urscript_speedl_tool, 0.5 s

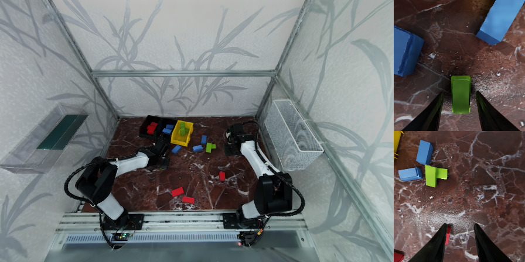R 197 749 457, -5 94 35, 99 0 14, 43. L -214 859 432, 5 94 34, 99 0 -16, 56. Camera 881, 0 77 63, 100 0 0

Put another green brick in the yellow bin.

speedl(in_tool([0.000, 0.000, 0.000, 0.00, 0.00, 0.00]), a=5) # right
rq_move(134) # right
speedl(in_tool([-0.002, -0.001, -0.001, 0.00, -0.01, 0.01]), a=5) # left
rq_move(255) # left
